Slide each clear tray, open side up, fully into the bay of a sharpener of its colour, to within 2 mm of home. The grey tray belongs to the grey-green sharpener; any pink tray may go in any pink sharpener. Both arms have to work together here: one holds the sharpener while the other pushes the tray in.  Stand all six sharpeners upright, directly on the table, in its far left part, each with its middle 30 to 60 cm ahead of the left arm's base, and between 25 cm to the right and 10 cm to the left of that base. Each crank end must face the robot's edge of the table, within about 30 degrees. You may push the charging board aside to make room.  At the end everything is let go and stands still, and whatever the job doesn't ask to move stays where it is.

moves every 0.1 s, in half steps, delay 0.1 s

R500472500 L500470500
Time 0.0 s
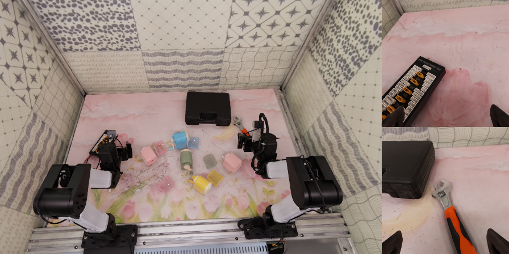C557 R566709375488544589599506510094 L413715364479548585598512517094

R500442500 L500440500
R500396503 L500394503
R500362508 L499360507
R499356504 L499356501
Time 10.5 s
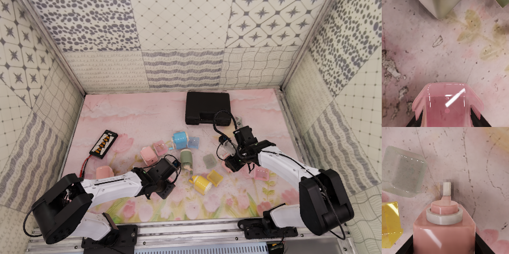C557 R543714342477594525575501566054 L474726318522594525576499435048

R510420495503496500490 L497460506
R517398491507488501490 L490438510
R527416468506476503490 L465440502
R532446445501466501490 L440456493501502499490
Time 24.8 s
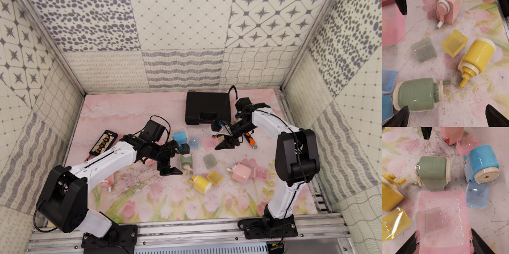C557 R526698356428568487485504599054 L492697332569573497496500400084

R554468539506518505490 L585480506501522482500
R555468541503518506490 L591480503499524480500
R565472545503522506490 L608478502501528479500
R553476537502518504490 L586482502501524482500
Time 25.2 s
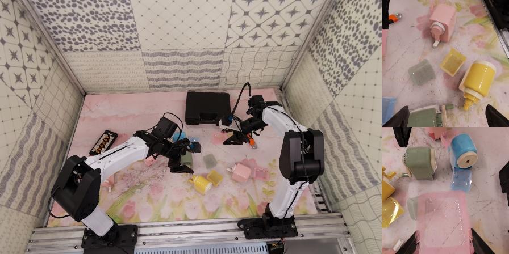C557 R535696362426567495496502600054 L504696333572569490486500401084

R553478534502518504490 L583484496498524482500
R553476537500518506490 L589484496497526483500
R564476543502522507490 L603486493495532482500
R564480543503522506490 L609488487494534483500
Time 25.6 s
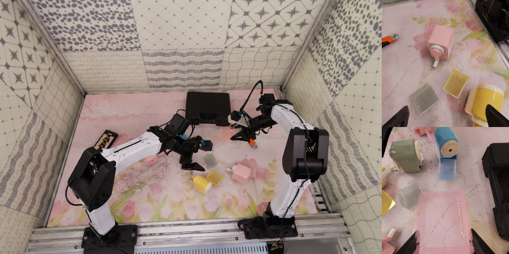C557 R543696367426567502504503600054 L514694334575564484478501402084

R555482538503518506490 L603490484491534483500
R539484534503514506490 L596490486491532483500
R525482526503510506490 L591492484491530483500
R515480517503506503490 L583496482491528486500
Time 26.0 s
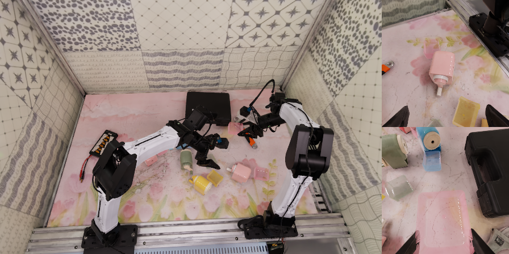C557 R552697372426566509515503599054 L531693335576559473465502406084

R507476513503504503490 L573498481490526488500
R503476511 L549500480491520492500
R505478510 L526518481490514496500
R504480507 L512530484490508502500
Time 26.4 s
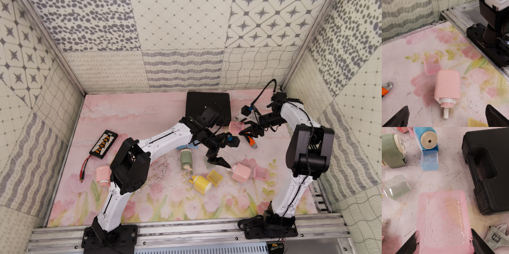C557 R554697373426566510516503599054 L542691335576554464456503410084

R503482506 L512536487492506500500
R503488503 L512540490493506502500
R500492500 L512538490493506502500
R500494500 L512540490493506502500
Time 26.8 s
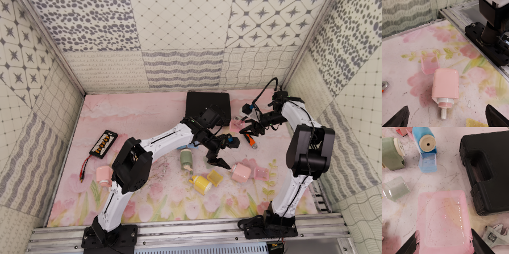C557 R554694374425565512517502599054 L542694334575554463455500411084

L512540490493504502500
L514538491494504500500
L514534491494504500500
L511532491494504500500
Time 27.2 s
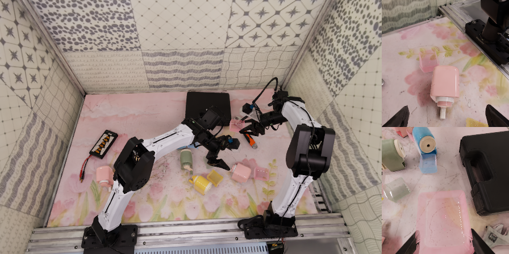C557 R554694374425565511517503598054 L542697335575555462455499411084

L511530488494504500500
L510526490494504500500
L510524490494504500500
L512522490494504500500
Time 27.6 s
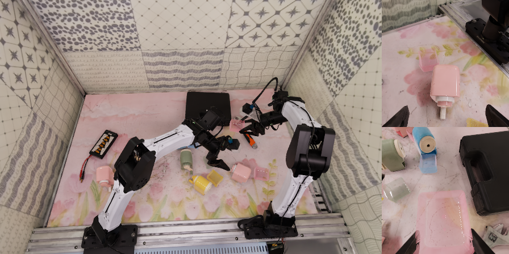C557 R554694374425565512517503598054 L542698335574555462455498411084

L511522488494504500500
L510518490496504499500
L508506491
L506496497
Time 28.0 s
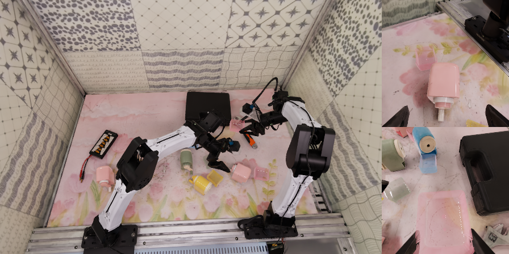C557 R554694374425565512517503598054 L543701334573555460454496411084

L501496499
hold
hold
hold
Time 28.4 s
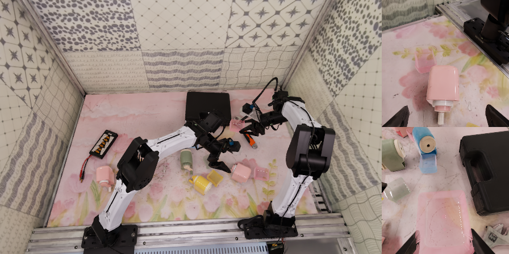C557 R554694374425565512517503598054 L544700333574554459454497411084

hold
L516516498500502500500
L532532495501502499500
L546548492501504499500
L552552489503504497500
L549540494506504497500
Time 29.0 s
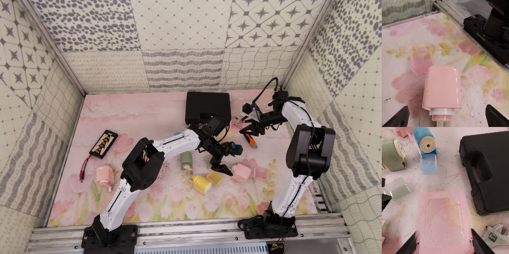C557 R554694374425565512517503598054 L547707331573554457452495412084

L542528499507502496500
L536516506508500494500
L529514508507498496500
L519508509506498497500
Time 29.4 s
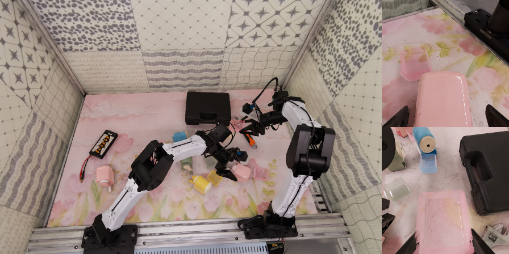C557 R554694374425565512517503598054 L553714329572553455450495414084

L513506510507498498500
L506506508506498500485
L503508506504498501485
L502508504503498503460
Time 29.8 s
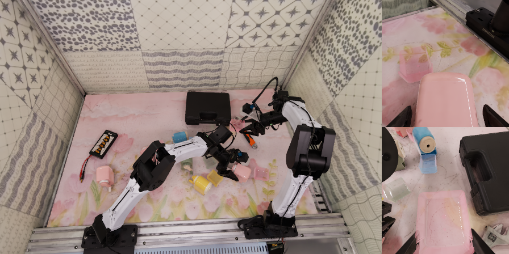C557 R554694374425565512517502598054 L554715329572553455450496414074

L502508504503498503467
L502508504503498503483
L502508504503498503483
L500508503503498503483
L502508504
L502508504
L502490507504498501490
L506472508507498498490
L506442508508498497490
